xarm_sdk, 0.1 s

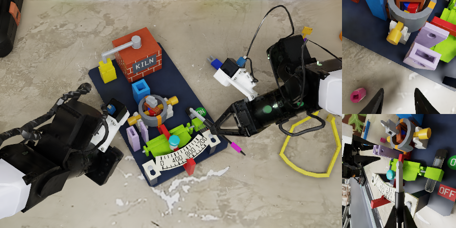R 291 -95 101, -7 78 -62, 49 -51 -71, 11. L 269 122 49, 44 -32 -84, -59 -81 0, 43. Camera 11 17 709, 46 -3 -89, -3 -100 2
right.set_servo_cartesian([291.4, -94.5, 101.4, -131.1, -20.5, 22.3])
right.set_gripper_position(102)
left.set_servo_cartesian([268.9, 121.8, 49.1, 179.8, -33.2, -36.0])
left.set_gripper_position(387)

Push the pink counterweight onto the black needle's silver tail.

right.set_servo_cartesian([291.3, -94.5, 101.5, -131.0, -20.4, 22.3])
right.set_gripper_position(0)
left.set_servo_cartesian([259.0, 141.7, 38.3, 183.0, -32.7, -22.4])
left.set_gripper_position(396)
